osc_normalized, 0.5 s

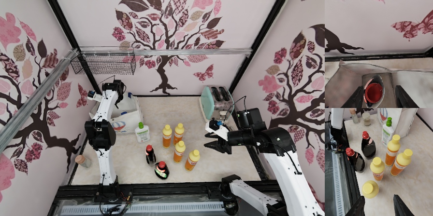R 149 -158 323, 25 72 -65, 94 -34 -1, 44. L 432 421 230, 9 78 -62, 100 -8 5, 44. Camera -107 49 856, 64 -2 -76, -3 -100 0

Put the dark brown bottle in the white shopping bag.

[0.000, 0.000, 0.000, 0.000, 0.000, 0.000, 0.00, -0.074, -0.143, 0.177, -0.011, -0.001, -0.197, 0.00]
